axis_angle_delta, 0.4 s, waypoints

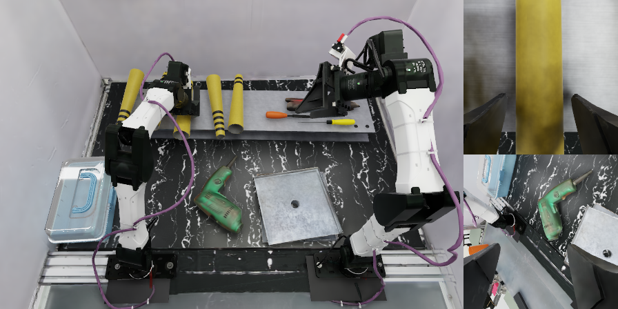R 296 -150 368, 30 78 -55, 36 -62 -69, 72. L 509 208 93, 55 -1 -84, -2 -100 0, 71. Camera -174 33 940, 51 1 -86, 0 -100 -1

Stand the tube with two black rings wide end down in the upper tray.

right position: 0.0 0.0 0.0; gripper: 7.2
left position: -1.4 0.0 5.5; rotation: 0.14 0.61 0.78 0.6; gripper: 7.2
